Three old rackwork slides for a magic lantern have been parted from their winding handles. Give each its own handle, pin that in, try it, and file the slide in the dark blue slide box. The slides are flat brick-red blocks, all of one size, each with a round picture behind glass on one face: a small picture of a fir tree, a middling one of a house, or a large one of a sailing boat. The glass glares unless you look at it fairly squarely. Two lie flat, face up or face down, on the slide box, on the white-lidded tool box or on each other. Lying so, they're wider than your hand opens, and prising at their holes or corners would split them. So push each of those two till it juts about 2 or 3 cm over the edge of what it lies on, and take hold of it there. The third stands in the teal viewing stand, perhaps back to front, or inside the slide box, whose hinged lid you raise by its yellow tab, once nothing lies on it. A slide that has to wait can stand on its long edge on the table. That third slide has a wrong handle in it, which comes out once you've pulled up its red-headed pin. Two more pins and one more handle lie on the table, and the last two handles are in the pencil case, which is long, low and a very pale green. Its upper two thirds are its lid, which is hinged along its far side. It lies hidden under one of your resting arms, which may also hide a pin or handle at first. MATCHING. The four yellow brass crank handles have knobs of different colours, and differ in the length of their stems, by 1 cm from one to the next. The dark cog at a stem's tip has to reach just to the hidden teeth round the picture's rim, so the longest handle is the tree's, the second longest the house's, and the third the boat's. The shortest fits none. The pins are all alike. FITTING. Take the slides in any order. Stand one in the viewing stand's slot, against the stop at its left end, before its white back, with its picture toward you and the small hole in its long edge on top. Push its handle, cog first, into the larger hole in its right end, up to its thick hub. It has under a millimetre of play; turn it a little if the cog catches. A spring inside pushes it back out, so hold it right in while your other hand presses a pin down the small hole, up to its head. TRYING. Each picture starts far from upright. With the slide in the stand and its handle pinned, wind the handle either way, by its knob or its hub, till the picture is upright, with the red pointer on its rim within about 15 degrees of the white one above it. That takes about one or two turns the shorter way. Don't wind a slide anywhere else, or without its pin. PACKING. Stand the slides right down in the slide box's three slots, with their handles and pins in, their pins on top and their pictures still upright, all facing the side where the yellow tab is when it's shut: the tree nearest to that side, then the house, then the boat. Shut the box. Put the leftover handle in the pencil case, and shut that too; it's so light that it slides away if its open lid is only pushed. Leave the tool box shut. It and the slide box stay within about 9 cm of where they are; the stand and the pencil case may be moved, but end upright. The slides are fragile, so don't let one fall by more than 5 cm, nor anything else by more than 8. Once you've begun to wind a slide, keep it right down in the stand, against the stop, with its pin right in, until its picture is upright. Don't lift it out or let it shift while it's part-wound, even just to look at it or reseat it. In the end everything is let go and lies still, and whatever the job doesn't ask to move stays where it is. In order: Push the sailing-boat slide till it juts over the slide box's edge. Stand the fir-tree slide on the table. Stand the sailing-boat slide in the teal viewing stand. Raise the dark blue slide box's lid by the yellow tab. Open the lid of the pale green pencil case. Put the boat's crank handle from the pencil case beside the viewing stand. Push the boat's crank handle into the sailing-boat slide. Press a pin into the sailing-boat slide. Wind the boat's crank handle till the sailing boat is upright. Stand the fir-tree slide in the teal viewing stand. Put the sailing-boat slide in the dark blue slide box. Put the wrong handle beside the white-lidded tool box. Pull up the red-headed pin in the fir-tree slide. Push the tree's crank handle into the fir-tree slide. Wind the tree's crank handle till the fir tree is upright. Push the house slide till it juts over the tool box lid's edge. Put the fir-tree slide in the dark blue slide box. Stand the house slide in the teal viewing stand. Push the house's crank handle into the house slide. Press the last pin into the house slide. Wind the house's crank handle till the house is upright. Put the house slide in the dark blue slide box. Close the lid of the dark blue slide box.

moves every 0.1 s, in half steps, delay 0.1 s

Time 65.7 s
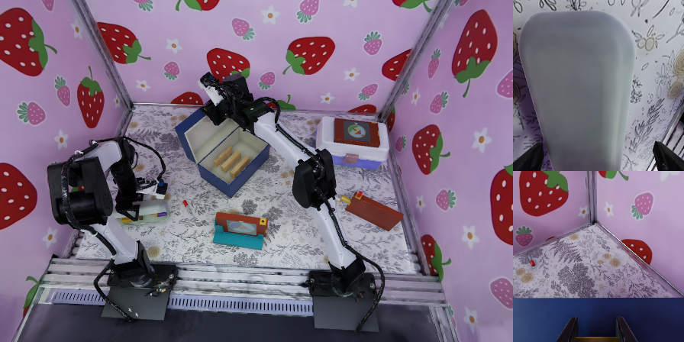C556 R460665425428544554561500580030 L404715354503596473515472405088

R502514498 L497500524550500503500
R502514498 L497502526552500503500
R502514498 L499502528552502503500
R502512498 L499500528552502503500
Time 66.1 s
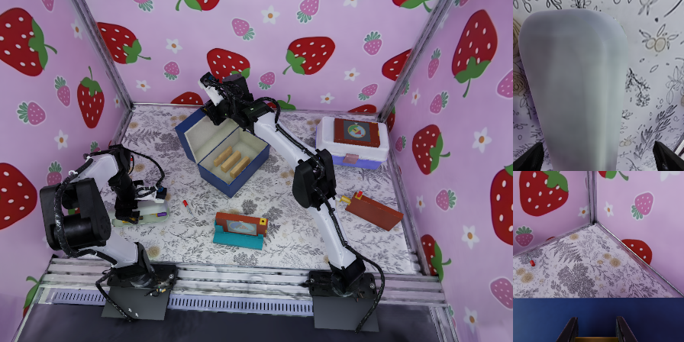C556 R460665425428544554561500580030 L404715352500600490515490402088

R502514498 L500498530554502503500
R502514498 L498496532554502503500
R502514498 L498496532554502503500
R502514498 L498494534554502505500
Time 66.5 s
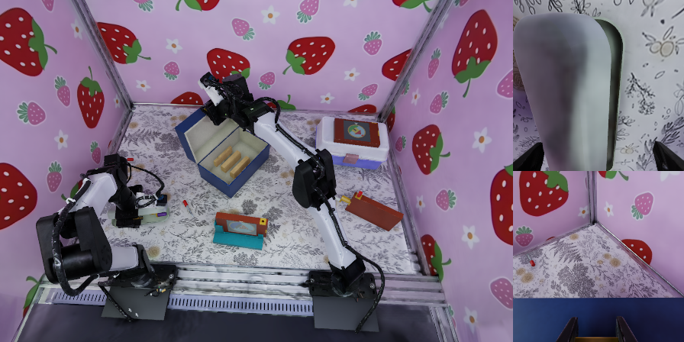C556 R460665425428544554561500580030 L405716350498600508515508401088

R502514498 L498494532552502505500
R502514498 L498492530550502505500
R502514498 L496490534540502504500
R502514498 L496488538532502502500
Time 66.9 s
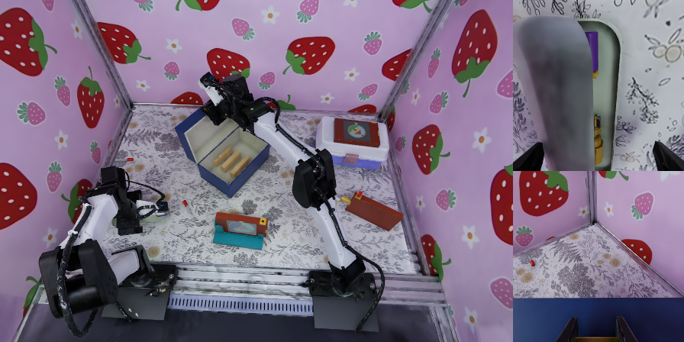C556 R460665425428544554561500580030 L406717348495597524515525404088

R502514498 L494488540526502501500
R502514498 L494488538522502501500
R502514498 L496490534520502499500
R502514498 L496490534520502501500
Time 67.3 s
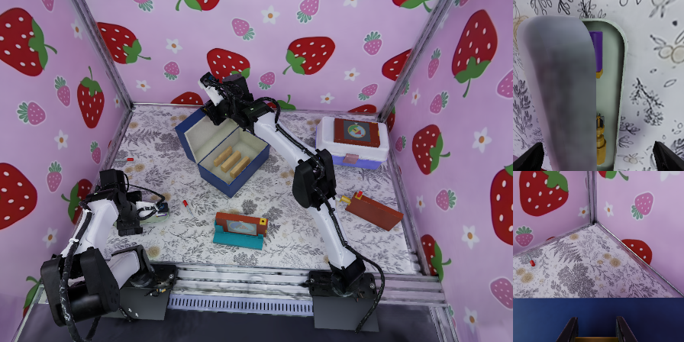C556 R460665425428544554561500580030 L405717349495596528515529405088

R502514498 L496490532518502501500
R502514498 L495490526516502501500
R502514498 L495490522512500501500
R502514498 L497494514508500502500
